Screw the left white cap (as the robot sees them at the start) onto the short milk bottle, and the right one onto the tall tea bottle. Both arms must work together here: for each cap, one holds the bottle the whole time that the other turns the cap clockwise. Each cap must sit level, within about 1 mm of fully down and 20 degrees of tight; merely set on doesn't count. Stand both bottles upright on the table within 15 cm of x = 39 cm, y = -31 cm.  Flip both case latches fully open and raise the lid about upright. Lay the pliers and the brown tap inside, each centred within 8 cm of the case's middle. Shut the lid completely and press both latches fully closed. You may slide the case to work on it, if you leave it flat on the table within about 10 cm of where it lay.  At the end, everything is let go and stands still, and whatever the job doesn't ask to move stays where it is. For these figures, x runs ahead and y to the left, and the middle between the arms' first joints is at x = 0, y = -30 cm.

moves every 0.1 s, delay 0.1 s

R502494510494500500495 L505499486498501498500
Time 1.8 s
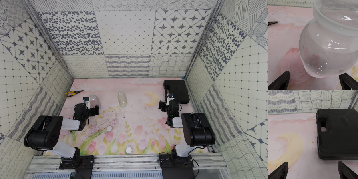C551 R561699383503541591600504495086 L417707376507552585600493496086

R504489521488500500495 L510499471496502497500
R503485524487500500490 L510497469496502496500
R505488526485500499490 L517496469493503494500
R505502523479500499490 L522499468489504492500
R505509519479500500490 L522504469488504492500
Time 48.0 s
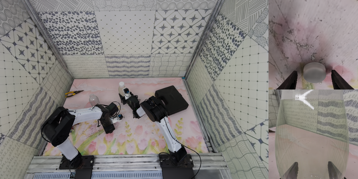C551 R471701407443504582582500557051 L452720334501600499550498413059

L502504500
L502502500
L501502499
L501502499
L501502499
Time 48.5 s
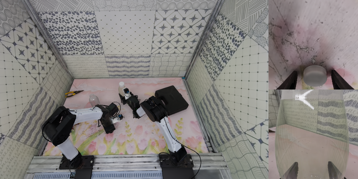C551 R471701407443504582582500557051 L452721335502600499550499413059

L501502499
L501502499
L501501499
hold
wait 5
R500501499500500500536 L500501499500500500495
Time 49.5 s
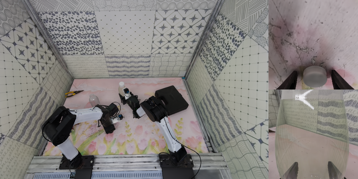C551 R471701407443504582582500557051 L452721335502600499550499413059

R500501499500500500536 L500501498500500500495
R501498500501500501521 L500501498500500500490
R501492501503500502500 L500501498500500500490
R500490500504500503500 L499501498500500501490
R500490500504500502500 L499501499500500501490
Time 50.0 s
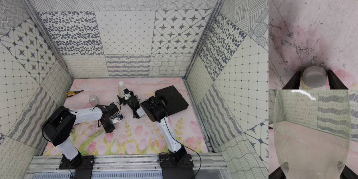C551 R471704407443508582582500557085 L452721335503600500550498413046

R500491500503500502500 L498501499500500501490
R500493500503500502500 L498501499500500501490
R500495500 L498501499500500501490
R499496500 L498501499500500501495
R500499500 L499501499500500501495
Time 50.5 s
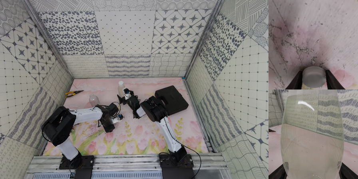C551 R471701407443504582582500557085 L453721335503600500550498413040

L498501499500500501495
L498501499500500501505
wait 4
L497489499500497501500
L495477500500495501500
R502500497499500499500 L492467500500489501500
R504499494 L491458503501484500500
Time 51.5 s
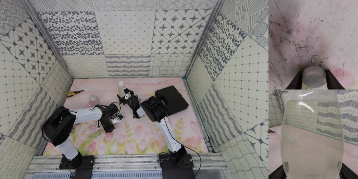C551 R472701407443504582582500557085 L451721333501600498552498415040

R507496489497500498500 L492453508503479498500
R509487487497500498500 L489454509503476498500
R512475483496500497500 L486457506502473499500
R513463480497500498500 L485458505501472499500
R510460474497499498500 L485458504501472499500
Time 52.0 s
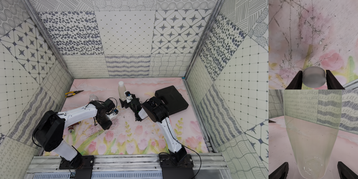C551 R476706400444515581582500557085 L448709334501600499572498431040

R507467469496498497500 L485457505502472499500
R497478465495497496500 L485457504502472499500
R486485460495495496500 L485457503502471499500
R473489463497494498500 L485459503502473499500
R468490467498494499500 L486461502502474499500
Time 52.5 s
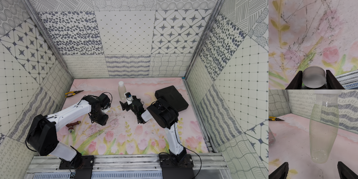C551 R477699387441523577580500561085 L443697336501600499591499459040

R471489477500496500500 L488466501502479499500
R469488482501496501500 L488467501502480499500
R465487487501495502500 L488466501502480499500
R460487490502495503500 L488466502502481498500
R456491492501494503500 L489465502503481498500
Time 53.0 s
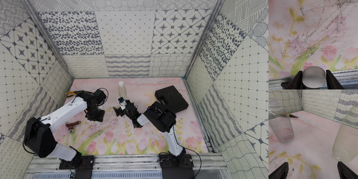C551 R464699377434524571573499568085 L439689337500600499599500483040

R456499491500494501500 L489466500503481498500
R458500492499494501500 L489467500503482499500
R469498495500496501500 L491472499503486499500
R474496496500496501500 L493478499503482499500
R477496497500497501500 L495482499503480499500
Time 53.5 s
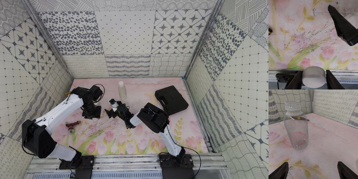C551 R449700374428523565567500574085 L436683338500600499600500504040

R476496496500496501500 L496483500503478498500
R476496495500496501500 L497483501504479498500
R480497494500496501500 L498483502504482498500
R482496496500497501500 L498483502504484498500
R484495496500497501500 L498483502504486498500
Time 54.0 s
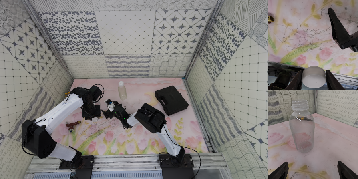C551 R443701373426523563565500576085 L436683337500600498597501526040

R484494496500497501500 L498484502504487498500
R484494496500496501500 L498484502504488498500
R484494495500496501500 L498484502504489498500
R487495496500497501500 L498484502504471499500
R489494496 L497484502504453499500
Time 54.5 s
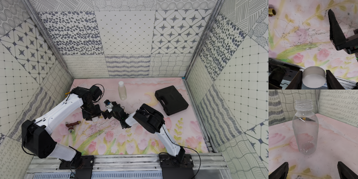C551 R439701372425523562564500577085 L436682337500600498592501540040

R491494496 L497484502504439499500
R491493497 L497485501504431499500
R491493497 L497485501504428499500
R492493497 L497484501504426499500
R493494497 L497485501504445499500
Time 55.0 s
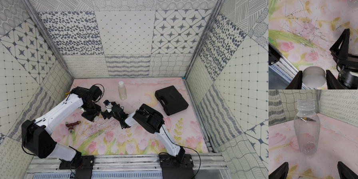C551 R438701372424522561563500578085 L435682337498600498543503590040

R496497498 L497485501504465499500
R498498499 L497485501504482499500
L497485501504491499500
L497484501504495498500
L497486501503498499500
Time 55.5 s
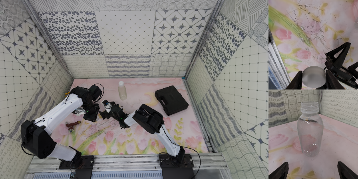C551 R437700371423522560562500578085 L435681338498600499507501600040

R500498501 L497492499
L498498498
L498501498
hold
hold
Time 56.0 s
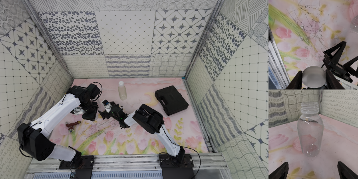C551 R437700371423522560562500579085 L435678338499600501505499600040

hold
hold
R490503505503500503500
R479506511506500507500
R472510515507500509500
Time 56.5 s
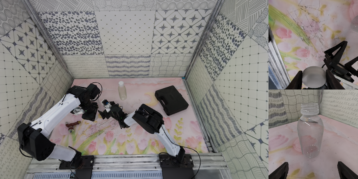C551 R435700372423520561562501578085 L434678338499600501505499600040

R472512514507500508500
R476507513506500507500
R477499515506501507500
R486495510504501505500
R488499509503501503500
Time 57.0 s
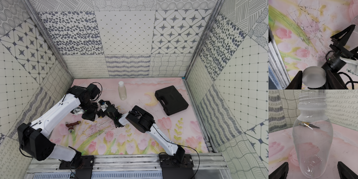C551 R424705379422510561562501579085 L434678338499600501506499600040

R490504508
R488507509502501501500
R493511506
R495513505
R496513504
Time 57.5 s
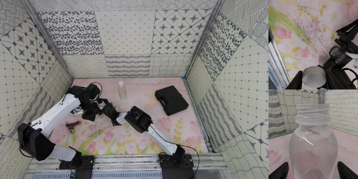C551 R419703382421504562562501579085 L434678338499600501506499600040

R494511505500500499500
R494511505
R494513505
R495513505
R498512504
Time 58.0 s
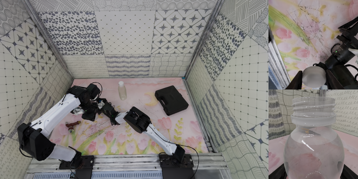C551 R416703384421503562562502579085 L434678338499600501506499600040

R500511502
R501511501
R501510501
R502510501
R502509501
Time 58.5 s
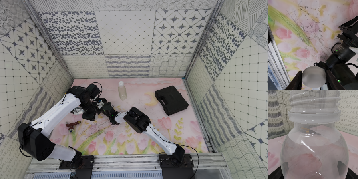C551 R416704384421504561561501579085 L434678338499600501506499600040

R501506501
R501503501
hold
hold
hold
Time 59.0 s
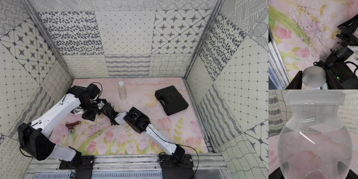C551 R416706384421505561561501579085 L434678338499600501506499600040

R501499501501501501495
R500499500501501501495
R500499501501501501490
R501498501501501501490
R501496501501501501490
R500495501501500501490
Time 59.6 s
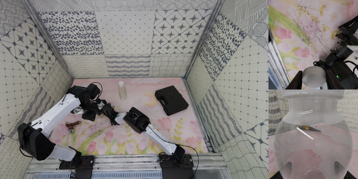C551 R416707384421506561561501579072 L434678338499600501506499600040

R500496501501500501490
R500496500501500501490
R500496500501500501490
R500497500501500500490
R500498500501500500495
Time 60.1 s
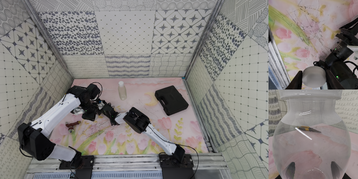C551 R416707384421505561561501579062 L434678338499600501506499600040

R500499500500500500495
R505494498500500500495
R511489497501501500505
R524487492502501499500
R535484488502502498500
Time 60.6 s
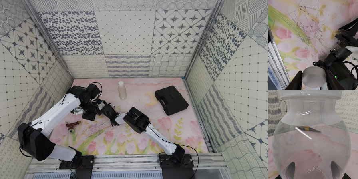C551 R418707383421504561561501579062 L434678338499600501506499600040

R529483490502501498500
R531482492503502499500
R534482491504502499500
R535481489505502499500
R537481489505502499500 L509499510501500499500
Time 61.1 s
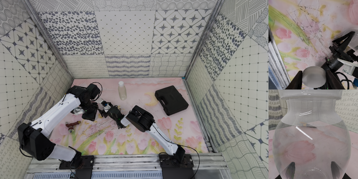C551 R431707378423507563563497578062 L434678338499600501506499600040

R538481488506502500500 L517498520502500498500
R538481487506502500500 L523496527504501497500
R537481488506502500500 L528493532506501496500
R536482488506502500500 L532492533506501495500
R530483490505501501500 L528492528505500495500
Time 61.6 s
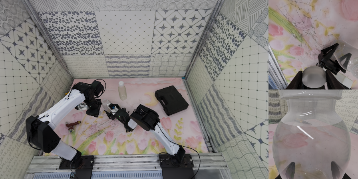C551 R446707374425508565565491576062 L440679346500600503507497600040

R526484492505501501500 L528494528504500495500
R522485492504501502500 L528493526504500495500
R520486491504500501500 L528493526504501495500
R513486493503500501500 L522495517503501496500
R507488496503499501500 L518495513502500496500
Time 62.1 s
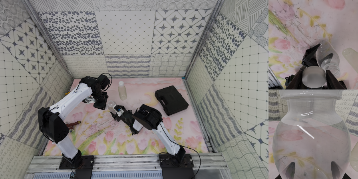C551 R456707371427507568567488573062 L448677358503600508507492599040

R503489497 L517494511502500496500
R503490497 L518494512502500496500
R502493496 L517496510501501497500
R502495496 L515497508501501497500
R502496496 L514497506
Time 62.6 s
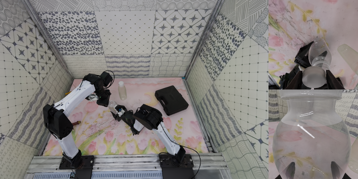C551 R457705371427505568567487573062 L452677363505599510507489599040

R502498496 L513496505
R502499496 L514495506501501497500
R503500496 L513496505
R503501496 L511497501
R503501496 L509498499
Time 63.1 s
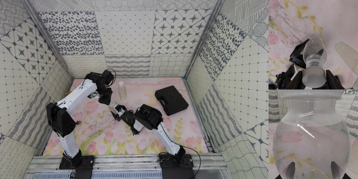C551 R457704371427503568567487573062 L455676367506599512508488599040

R502502495 L507498497
R502502495 L507498497
R502503495 L507498497
R501501496 L507498497
R500499498 L506498498
